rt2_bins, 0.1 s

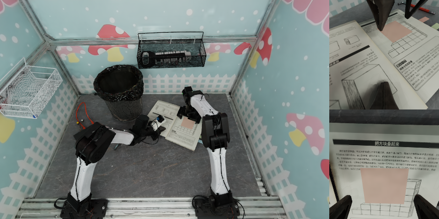R 468 -218 52, 11 -3 -99, -40 -91 -2, 89. L 412 -60 34, 42 -77 -48, -88 -48 0, 0. Camera -115 -62 882, 63 -1 -78, -1 -100 0

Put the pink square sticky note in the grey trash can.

0 128 128 126 127 128 128 10 128 128 128 128 128 128 255
